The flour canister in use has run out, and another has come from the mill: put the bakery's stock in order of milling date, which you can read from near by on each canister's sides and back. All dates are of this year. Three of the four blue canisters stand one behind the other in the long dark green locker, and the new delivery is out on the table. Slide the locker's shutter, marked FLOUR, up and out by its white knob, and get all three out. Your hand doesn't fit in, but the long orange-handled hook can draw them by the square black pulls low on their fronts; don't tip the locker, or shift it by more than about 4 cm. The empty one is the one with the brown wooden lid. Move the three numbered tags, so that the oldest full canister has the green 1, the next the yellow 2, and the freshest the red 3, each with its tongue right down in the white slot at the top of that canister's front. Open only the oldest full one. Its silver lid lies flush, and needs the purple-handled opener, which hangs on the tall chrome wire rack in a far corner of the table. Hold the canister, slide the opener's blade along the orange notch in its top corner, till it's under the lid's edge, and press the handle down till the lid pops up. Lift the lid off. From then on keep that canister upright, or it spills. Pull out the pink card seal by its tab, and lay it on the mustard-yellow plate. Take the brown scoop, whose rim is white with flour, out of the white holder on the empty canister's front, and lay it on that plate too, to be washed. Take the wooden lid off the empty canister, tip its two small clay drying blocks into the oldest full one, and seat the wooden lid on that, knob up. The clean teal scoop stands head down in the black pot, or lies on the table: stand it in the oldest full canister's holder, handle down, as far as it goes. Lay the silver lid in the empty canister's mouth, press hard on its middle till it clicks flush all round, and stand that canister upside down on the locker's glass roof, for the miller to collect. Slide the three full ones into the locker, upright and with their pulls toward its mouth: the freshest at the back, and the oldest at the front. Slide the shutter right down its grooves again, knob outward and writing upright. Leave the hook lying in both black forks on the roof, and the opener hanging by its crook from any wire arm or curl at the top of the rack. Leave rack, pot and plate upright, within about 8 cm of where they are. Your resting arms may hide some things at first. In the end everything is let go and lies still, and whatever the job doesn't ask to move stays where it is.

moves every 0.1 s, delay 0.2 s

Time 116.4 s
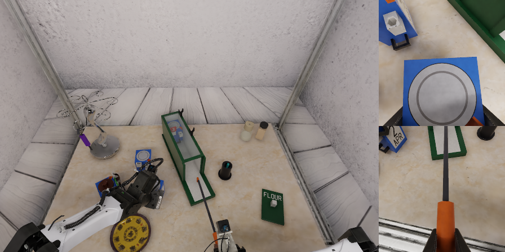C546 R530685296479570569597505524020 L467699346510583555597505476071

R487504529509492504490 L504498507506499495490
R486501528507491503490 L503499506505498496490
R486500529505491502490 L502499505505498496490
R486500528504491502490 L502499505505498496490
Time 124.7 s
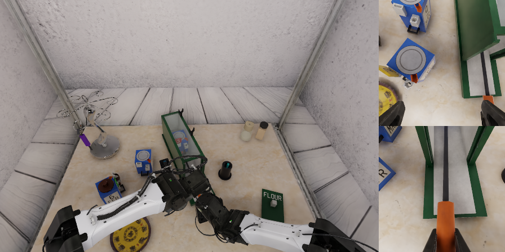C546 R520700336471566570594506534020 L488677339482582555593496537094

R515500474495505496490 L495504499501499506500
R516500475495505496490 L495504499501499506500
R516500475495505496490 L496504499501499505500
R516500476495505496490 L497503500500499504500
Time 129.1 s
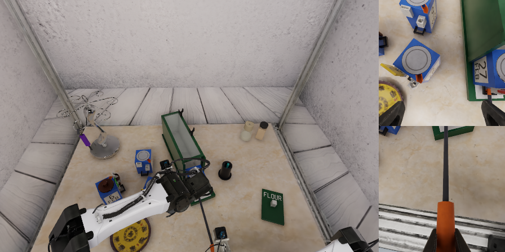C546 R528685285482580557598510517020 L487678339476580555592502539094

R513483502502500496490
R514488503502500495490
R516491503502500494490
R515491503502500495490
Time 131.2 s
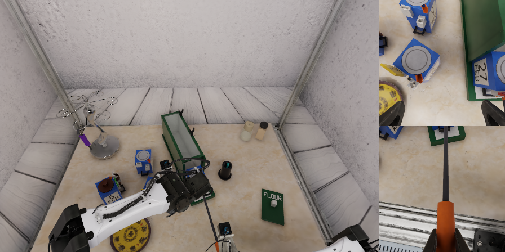C546 R531679286485581557598505518020 L487678339476580555592501539094

R506498486500506501490 L535493501498501504500
R507498484500507501490 L547498501497501506500
R508499483500508500490 L552502500497500507500
R503500484499504501490 L544509504497500507500
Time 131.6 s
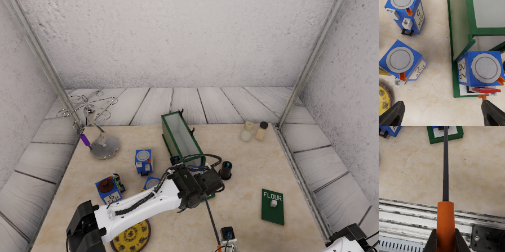C546 R533677282487580558599505516020 L501674342479580556593499536094

R497501485498500501490 L532514506497500507500
R496503489 L514520515499500504500
R496504492 L507523524502500499500
R496504494 L498526526
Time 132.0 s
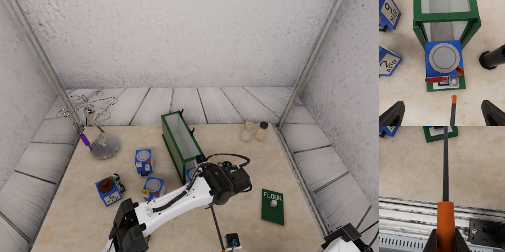C546 R535676279487579559599505515020 L519678345480581556594501533094

R496504494 L496526529
R496504494 L493520526
R496504494 L493517521501501499500
R497504494 L493517518
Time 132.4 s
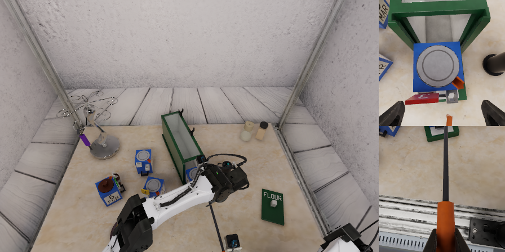C546 R534676278487579559599505515020 L518687352479580556594500534094

R497503495 L496511518502501498500
R497502496 L494509514501500499500
R497502498 L489510509499499501500
R497501499 L490505506
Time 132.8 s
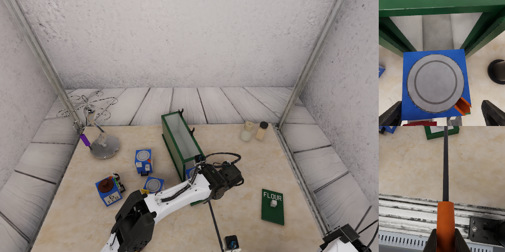C546 R534677277488580558599504515020 L516693356480580557594500534094

R498501499 L491503503
L492502502
L492502502
L492502502
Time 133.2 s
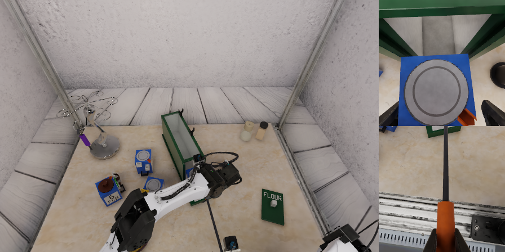C546 R534677277487581557599505515020 L516694357479580556594500534094

L492502502
L493500502
L496497501
L498496500
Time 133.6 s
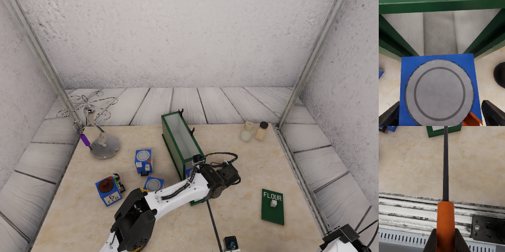C546 R533677277487581557599506515020 L514695357478580555594502534094

L500495499
L500495499
L501494500
L501495500
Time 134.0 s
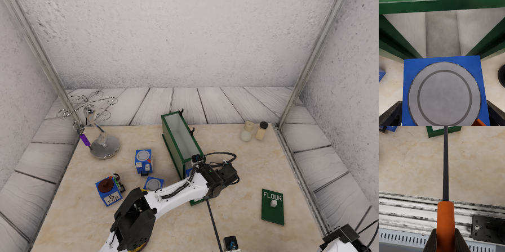C546 R533677277487581557599506515020 L513695357477581555594503534094

L501497500
hold
hold
hold
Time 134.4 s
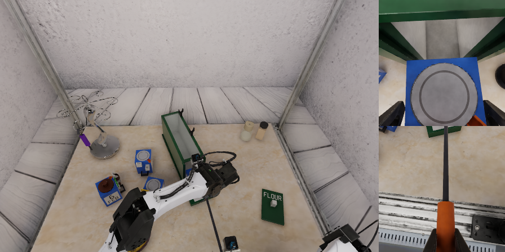C546 R533677277487581557599505515020 L513694357478580555594502534094

L501500500501500500460
L501500500501500500460
L501500500501500500460
L500500500500500501460
L499500500500500501460
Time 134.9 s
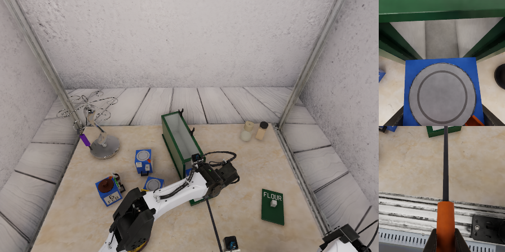C546 R533677277487581557599505515020 L514694358478580555594501534071

L500500500500500501460
hold
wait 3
L500498497
L502496494
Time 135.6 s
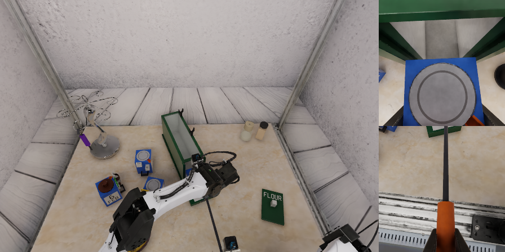C546 R533677277487581557599505515020 L514694357478581555594502534071

L498489490500499501490
L493482486500500503490
L487478479503511498490
L481474474507521493490
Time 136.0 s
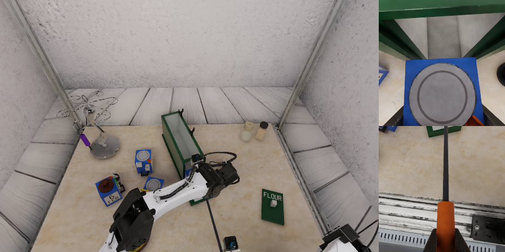C546 R533677277487581557599505515020 L513694355476581553594505534071

R500498506502499500490 L475471460508539492490
R499496510503498500490 L483468456511552491490
R496493520505496500490 L494475452510560490490
R493489528507493500490 L501483448509564492490
